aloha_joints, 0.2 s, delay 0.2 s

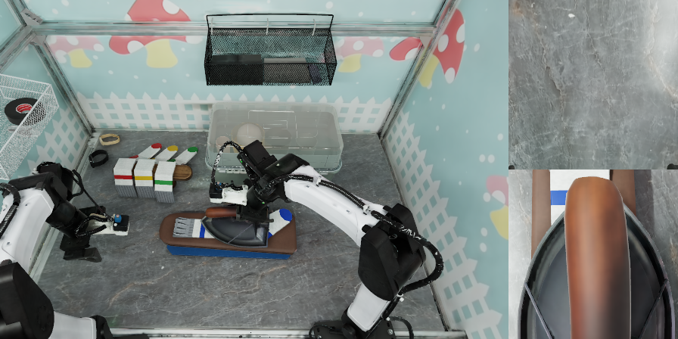R joints 36 97 82 -54 -17 -45, 285 -34 161, 10 43 -90, 99 -13 5, 28. L joints 12 83 67 -76 9 102, 234 329 137, -1 -17 -98, -100 -2 1, 84. Camera -114 -30 871, 61 -6 -79, -7 -100 2
[0.216, 1.456, 1.172, -1.325, 0.162, 1.785, 0.89, 0.635, 1.699, 1.425, -0.936, -0.303, -0.781, 0.30]

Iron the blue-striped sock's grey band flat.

[0.216, 1.456, 1.172, -1.325, 0.162, 1.785, 0.89, 0.766, 1.959, 1.638, -1.030, -0.281, -0.650, 0.00]
